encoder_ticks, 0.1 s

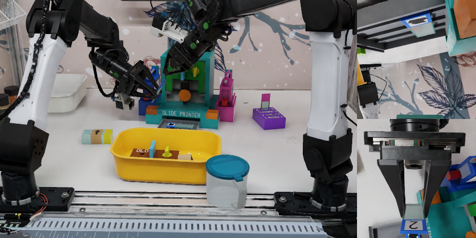R joints 40 96 78 -28 -11 -28, 338 18 192, 40 60 -69, 90 -38 20, 42. L joints -14 128 102 -67 60 -72, 374 65 110, -23 -84 -49, 91 -37 20, 25. Camera -704 -27 467, 93 2 -37, 3 -100 0
2503,3136,2940,1733,1920,1727,42,1886,3509,3208,1282,2736,1224,25

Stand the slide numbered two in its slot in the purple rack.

2502,3139,2939,1737,1917,1727,42,1886,3509,3209,1280,2736,1224,20
